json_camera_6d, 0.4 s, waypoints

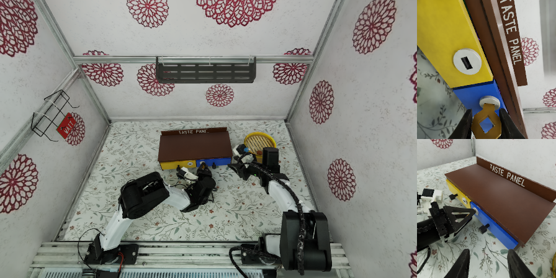R 110 102 853, -72 -17 68, 61 -62 49, 41. L -30 140 961, 0 -62 78, 33 -74 -59, 31. Camera 894, -1 -64 -77
{"right": {"position": [0.110, 0.102, 0.853], "rotation": [-0.335, -0.767, -0.546, 0.610, -0.619, 0.495], "gripper": 0.041}, "left": {"position": [-0.030, 0.140, 0.961], "rotation": [-0.945, -0.258, -0.203, 0.328, -0.739, -0.588], "gripper": 0.031}}

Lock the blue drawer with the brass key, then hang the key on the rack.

{"right": {"position": [0.110, 0.102, 0.853], "rotation": [-0.330, -0.774, -0.540, 0.619, -0.610, 0.495], "gripper": 0.043}, "left": {"position": [-0.030, 0.137, 0.963], "rotation": [-0.728, -0.523, -0.443, 0.681, -0.627, -0.379], "gripper": 0.019}}
